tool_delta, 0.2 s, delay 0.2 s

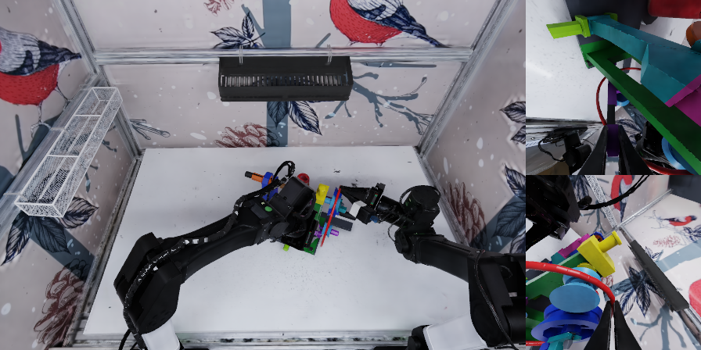R 213 637 489, -85 -1 52, 29 -85 45, 5. L 133 703 400, 59 77 24, 36 -52 78, 14. Camera 876, 0 76 65, 100 0 0

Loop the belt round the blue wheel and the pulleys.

R497499501501499501496 L500500500500500500499
